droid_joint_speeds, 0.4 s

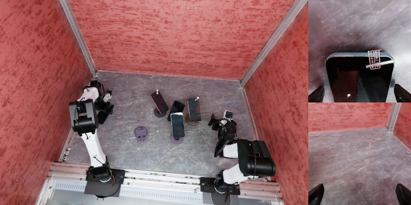R joints -1 92 14 62 8 4, 369 -335 89, 95 -16 -27, -17 -99 -1, 95. L joints 16 121 88 -54 2 31, 390 406 16, 5 -3 -100, -26 -97 1, 94. Camera -119 45 961, 54 3 -84, 8 -100 1

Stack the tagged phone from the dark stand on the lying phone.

[0.00, 0.00, 0.00, 0.00, 0.00, 0.00, 0.00, -0.16, -0.33, 0.04, -0.18, -0.03, -0.42, 0.00]
